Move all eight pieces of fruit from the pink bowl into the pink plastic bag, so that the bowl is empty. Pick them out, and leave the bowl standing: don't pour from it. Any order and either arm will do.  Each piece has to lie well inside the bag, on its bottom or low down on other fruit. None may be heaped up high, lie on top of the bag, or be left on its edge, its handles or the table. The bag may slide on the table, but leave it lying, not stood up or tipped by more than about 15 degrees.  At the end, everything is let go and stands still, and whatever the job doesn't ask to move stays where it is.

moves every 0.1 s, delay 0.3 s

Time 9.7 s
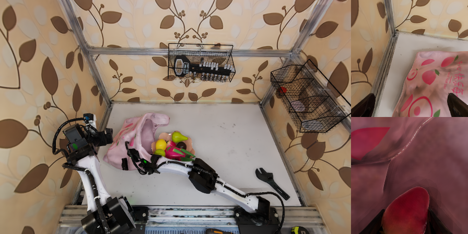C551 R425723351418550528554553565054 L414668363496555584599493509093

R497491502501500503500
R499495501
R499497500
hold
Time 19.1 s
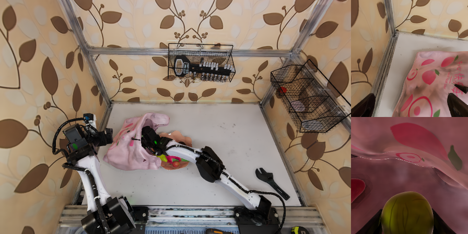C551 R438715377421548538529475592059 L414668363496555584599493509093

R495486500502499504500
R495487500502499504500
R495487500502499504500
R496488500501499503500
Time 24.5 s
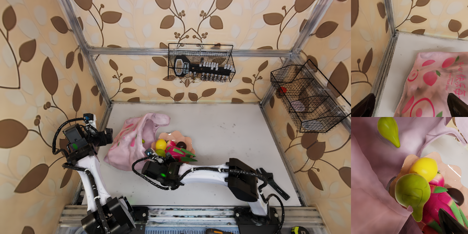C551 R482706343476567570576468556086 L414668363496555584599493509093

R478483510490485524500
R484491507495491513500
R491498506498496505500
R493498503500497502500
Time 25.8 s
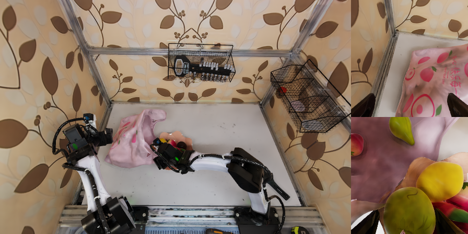C551 R480712353449570550571501570073 L414668363496555584599493509093

R495495498500499502492
R496496498500499501492
R497496498500499501492
R498497499501499501492
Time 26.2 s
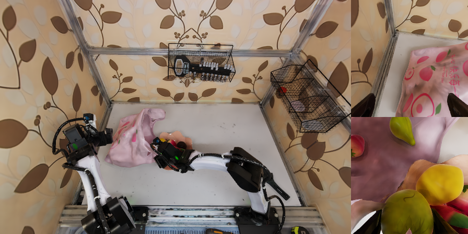C551 R480712354448570550571502571063 L414668363496555584599493509093

R499499499500500500495
R500499500500500500506
hold
R507489498499498497500
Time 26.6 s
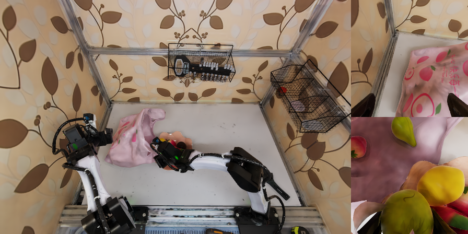C551 R479711354448570549570502571060 L414668363496555584599493509093

R513479496498496494500
R506455504508489497500
R498432514517482502500
R484430525524481507500
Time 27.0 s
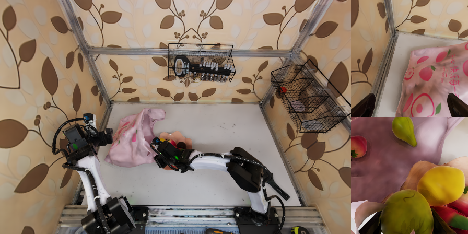C551 R479711353448570548569502572060 L414668363496555584599493509093

R473439530526481509500
R469463526522486507500
R469486519516491505500
R477510512507496501500
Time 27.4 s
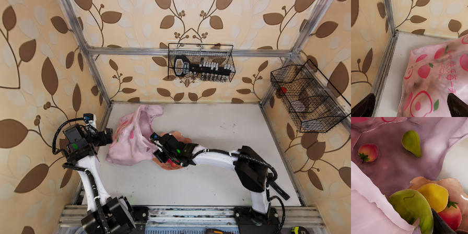C551 R477699357440564548557493582060 L414668363496555584599493509093

R487523507501500498500
R494514504
R496501504
R498493504502501502500
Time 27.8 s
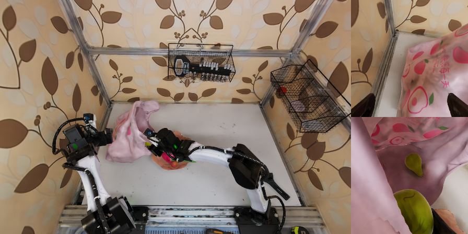C551 R468695363433555549550485585060 L414668363496555584599493509093

R498492504502501502500
R499494503
R499495503
R499495503
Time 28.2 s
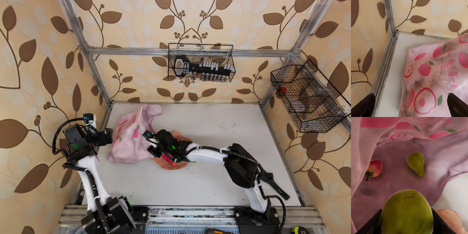C551 R467699364433557549549484586060 L414668363496555584599493509093

R500495503
R500497502
R501499501
hold
hold
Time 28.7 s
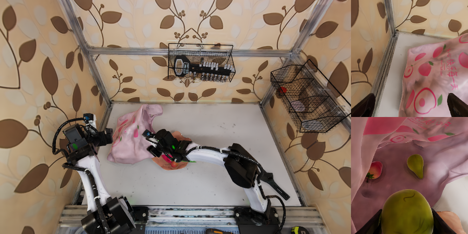C551 R467698364433556549550484585060 L414668363496555584599493509093

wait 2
R495502506499499497500
R490505511498498495500
R469502521507490496500
R457505526515483497500
R450519523521477496500
R448528517524473495500
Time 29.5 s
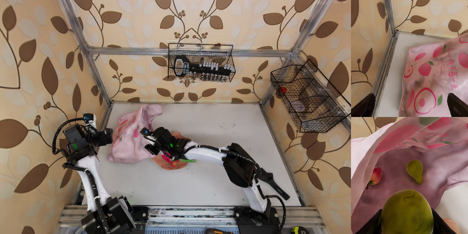C551 R463694367431553550549483585060 L414668363496555584599493509093

R454540511517479495500
R459547508510486496500
R470544507504493499500
R478540506500497501500
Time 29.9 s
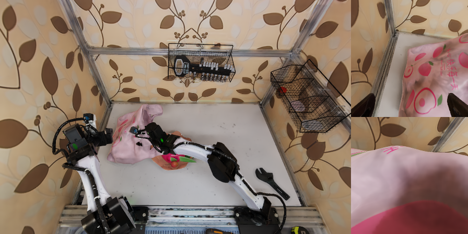C551 R449697375425546547536468588060 L414668363496555584599493509093

R489535503
R494529501497498499500
R497518499497498499514
R497509498498498500514
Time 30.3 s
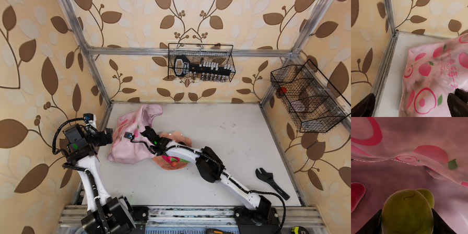C551 R438712380421542545527459587060 L414668363496555584599493509093

R499507496498498500509
R500508495497498499500
R500509495497498499500
R500509495497498499500
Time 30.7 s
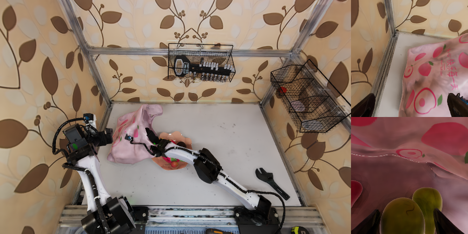C551 R436716381421542545528459587073 L414668363496555584599493509093

R500509496497498499500
R500509497
R501509498
R501509498
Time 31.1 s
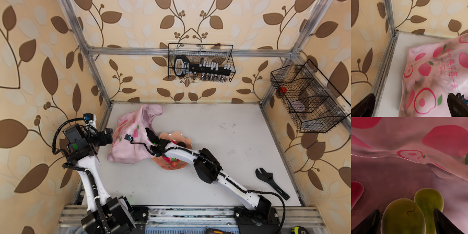C551 R436715380420542544527459587073 L414668363496555584599493509093

R501508499
R502508499
R502507500
R501504500
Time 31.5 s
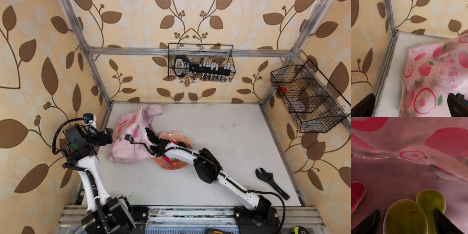C551 R436716380420542542526460588073 L414668363496555584599493509093

R501502500
hold
hold
hold
